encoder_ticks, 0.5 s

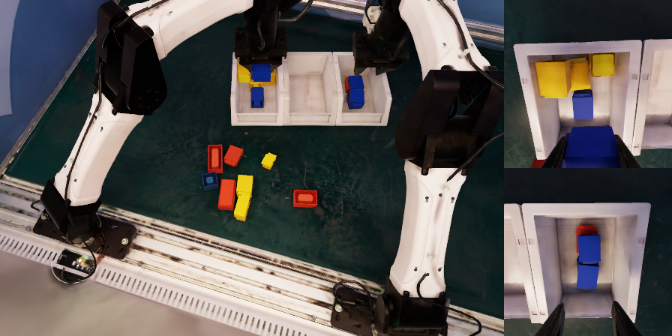R joints 16 138 136 -77 0 -1, 487 -172 120, 16 4 -99, 27 -96 1, 41. L joints -31 139 137 -80 -6 -47, 428 56 121, 16 3 -99, 26 -96 2, 42. Camera -87 -78 699, 42 13 -90, 28 -96 -1
2229,3622,3596,1174,2054,2042,41,1693,3630,3610,1134,1983,1517,42

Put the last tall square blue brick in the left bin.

2229,3622,3596,1174,2054,2042,40,1693,3627,3586,1156,1970,1515,0
